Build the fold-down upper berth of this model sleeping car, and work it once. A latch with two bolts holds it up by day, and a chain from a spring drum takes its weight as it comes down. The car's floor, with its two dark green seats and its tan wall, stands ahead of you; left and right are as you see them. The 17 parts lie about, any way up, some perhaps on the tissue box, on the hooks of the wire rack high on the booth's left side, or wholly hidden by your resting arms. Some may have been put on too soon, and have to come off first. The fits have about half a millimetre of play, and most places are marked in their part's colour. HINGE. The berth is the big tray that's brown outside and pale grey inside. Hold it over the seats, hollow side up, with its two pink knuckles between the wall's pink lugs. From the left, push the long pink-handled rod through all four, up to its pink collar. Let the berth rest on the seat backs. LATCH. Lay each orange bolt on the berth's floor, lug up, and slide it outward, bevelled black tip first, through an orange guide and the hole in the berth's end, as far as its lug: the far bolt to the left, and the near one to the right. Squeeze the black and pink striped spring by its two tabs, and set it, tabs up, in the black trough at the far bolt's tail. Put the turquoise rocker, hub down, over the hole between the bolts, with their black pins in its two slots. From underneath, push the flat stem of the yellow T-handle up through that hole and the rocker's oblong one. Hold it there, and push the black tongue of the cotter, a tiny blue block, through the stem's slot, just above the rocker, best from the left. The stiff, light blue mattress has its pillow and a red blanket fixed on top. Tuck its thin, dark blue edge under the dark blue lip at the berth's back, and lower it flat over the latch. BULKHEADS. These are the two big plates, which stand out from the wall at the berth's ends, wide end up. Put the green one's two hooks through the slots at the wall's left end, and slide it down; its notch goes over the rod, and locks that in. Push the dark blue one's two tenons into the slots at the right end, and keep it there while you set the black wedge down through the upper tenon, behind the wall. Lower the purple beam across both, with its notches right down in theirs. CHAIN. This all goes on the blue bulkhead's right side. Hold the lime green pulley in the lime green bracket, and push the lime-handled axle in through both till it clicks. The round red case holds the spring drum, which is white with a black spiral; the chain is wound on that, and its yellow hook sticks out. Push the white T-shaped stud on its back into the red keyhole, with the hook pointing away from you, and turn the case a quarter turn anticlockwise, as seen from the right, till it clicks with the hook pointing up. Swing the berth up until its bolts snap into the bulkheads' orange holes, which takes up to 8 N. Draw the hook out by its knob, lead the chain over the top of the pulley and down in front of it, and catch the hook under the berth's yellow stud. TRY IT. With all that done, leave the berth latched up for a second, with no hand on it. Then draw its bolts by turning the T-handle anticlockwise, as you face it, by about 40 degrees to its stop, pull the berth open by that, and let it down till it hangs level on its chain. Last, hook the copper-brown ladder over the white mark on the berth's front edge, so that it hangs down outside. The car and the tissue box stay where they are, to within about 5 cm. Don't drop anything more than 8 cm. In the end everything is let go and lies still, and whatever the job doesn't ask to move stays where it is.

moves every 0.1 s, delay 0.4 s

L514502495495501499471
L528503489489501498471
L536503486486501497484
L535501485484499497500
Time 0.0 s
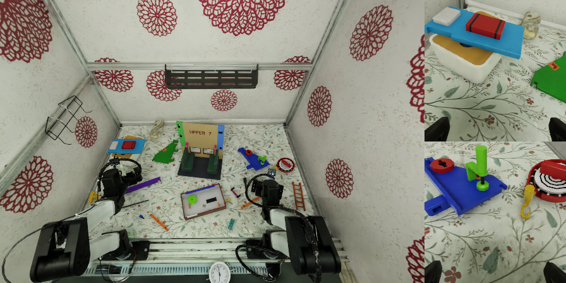C550 R569710363521554582597499476094 L396696372487546588596484523094

L532504483482496497500
L530508481481496498500
L529508479481495498500
L529508478480495499500
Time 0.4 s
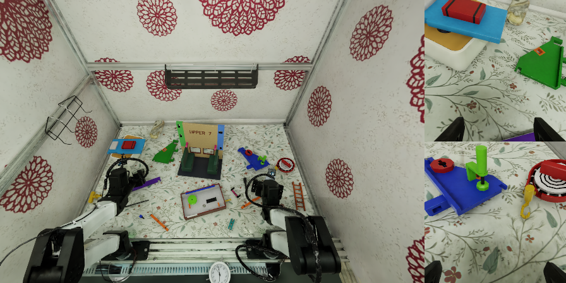C550 R569710363521554582597499476094 L406696370493554584597484519064

L528508479480495499500
L529507479481495499500
L529507478481495499500
L529507479481495499500
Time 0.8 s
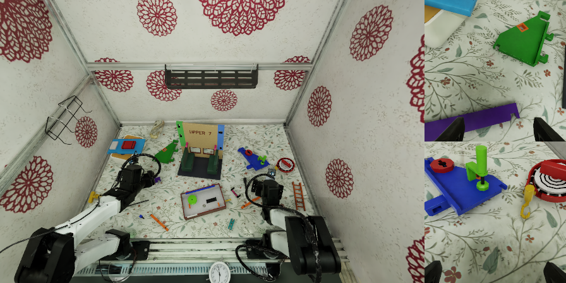C550 R569710363521554582597499476094 L420697365497567574597484519064

L530505479481496499500
L531505478481496499500
L531504478482497499500
L533505477481497499500
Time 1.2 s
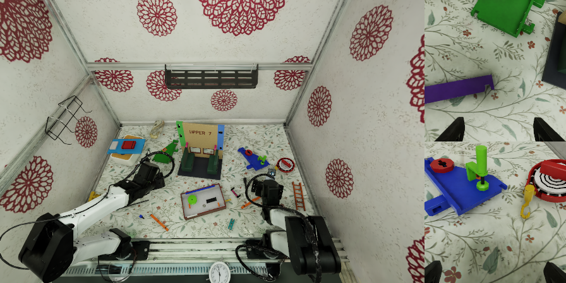C550 R569710363521554582597499476094 L432699360500580560597485520064

L534505476480498499500
L534505476480498498500
L534505475480499498500
L534505475480499499500
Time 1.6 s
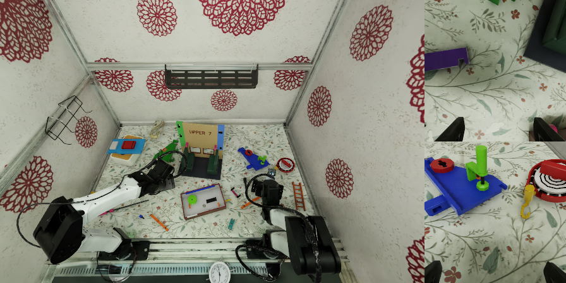C550 R569710363521554582597499476094 L444700356501589546597487523064

L532504476481499499500
L521503480485499500500
L515502481486498500500
L513502483487499501500
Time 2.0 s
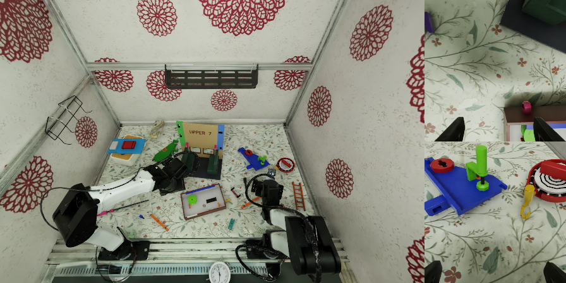C550 R569710363521554582597499476094 L457702351504595530596488524064

L515502484488499501500
L513502485490500501500
L509501486491500502500
L507501488492500502500
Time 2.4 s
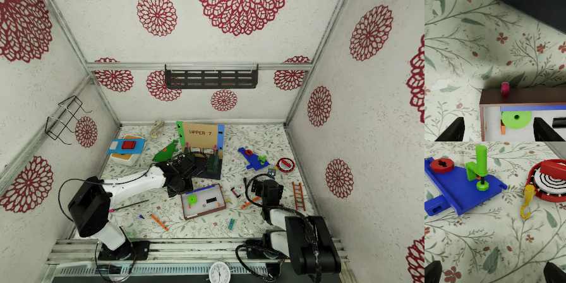C550 R569710363521554582597499476094 L466702347507598518596489525064

L506501489492500502500
L506501489493500502500
L506501489493500502500
L505501490493500502500
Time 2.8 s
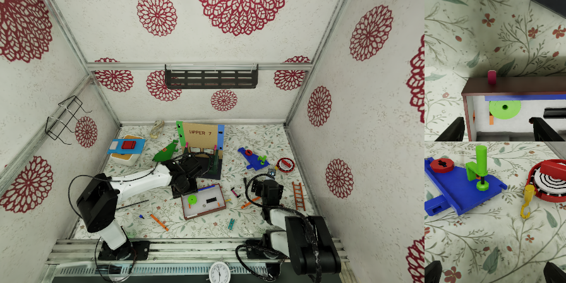C550 R569710363521554582597499476094 L471703345509599511596489525064

L502500492494500502500
L499500493495499503500
L497500493496499503500
L497500494497499503500
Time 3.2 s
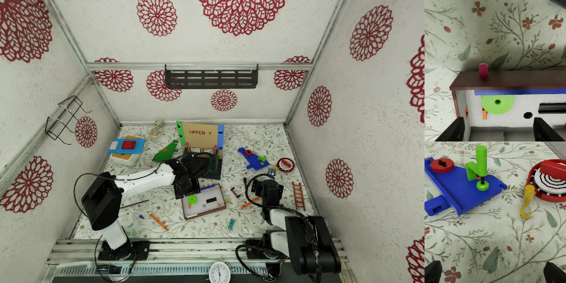C550 R569710363521554582597499476094 L474703343510599507596489525064

L497501494497500503500
L498501495497500503500
L498500496
L499500498
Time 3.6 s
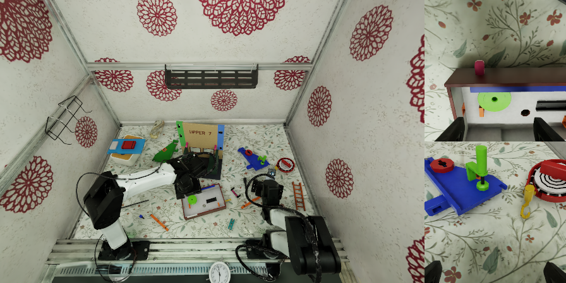C550 R569710363521554582597499476094 L475703343510599505596489526064

hold
hold
hold
hold
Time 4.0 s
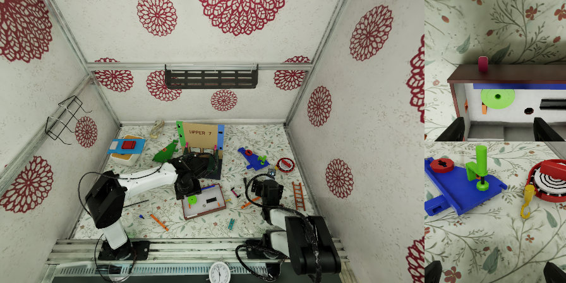C550 R569710363521554582597499476094 L474703342507600502596492526064

L501510501501500500493
L502518501502500500493
L502523501
L500525500
L500522502
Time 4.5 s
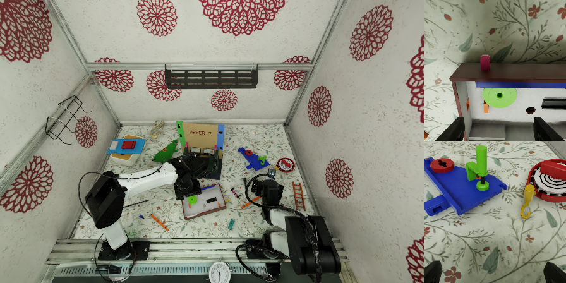C550 R569710363521554582597499476094 L474703341507600502596493526063

L500519502
L499515502
L498514501
L498514501
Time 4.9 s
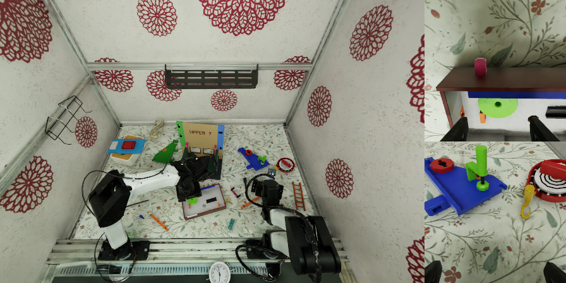C550 R569710363521554582597499476094 L475708341507600502596493526058

L497515501
L496516501
L496512501
L495509500
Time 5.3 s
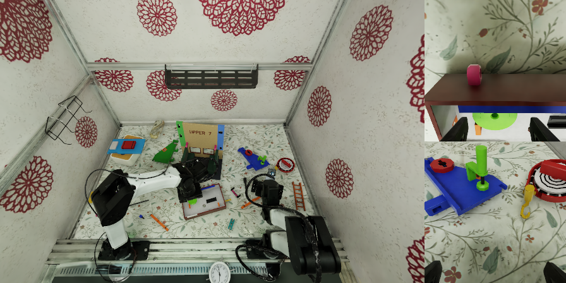C550 R569710363521554582597499476094 L476712341508600502596492526058

L495506500
L495506500
L495506500
L495506500
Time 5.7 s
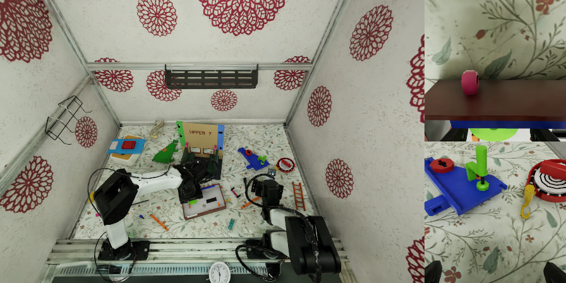C550 R569710363521554582597499476094 L476714342508600502596492526058

L495505500
L497503501
L498501501
hold
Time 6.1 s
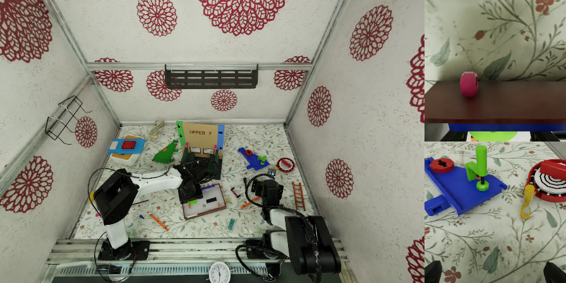C550 R569710363521554582597499476094 L476715342508600502596491526058

hold
hold
hold
L500500500500500499460
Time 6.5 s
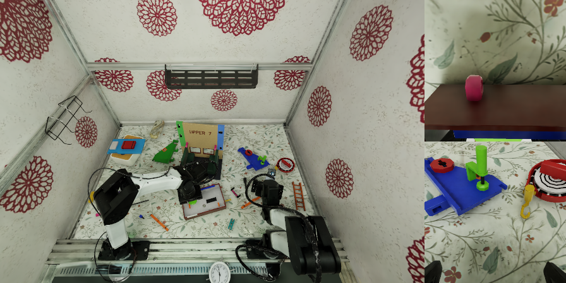C550 R569710363521554582597499476094 L475716342507600503596492526058

L500500500500500499460
L500499500500500499460
L500499500500500500460
L500500500500500500460
hold
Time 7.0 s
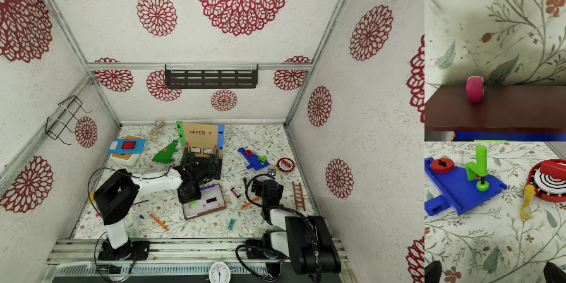C550 R569710363521554582597499476094 L475716342507600503596492526043

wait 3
L500487500
L500475499
L500462499
L501451501
L502459501
L500473500
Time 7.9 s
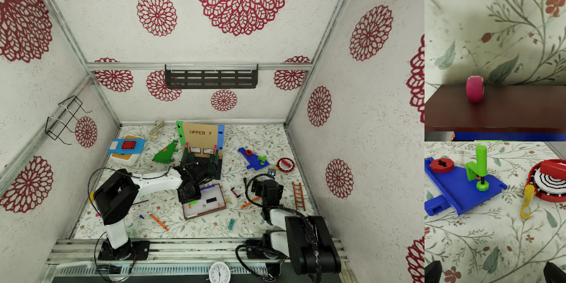C550 R569710363521554582597499476094 L475716341506600503596493526043

L498487498
L499491499
L501491500
L502491501
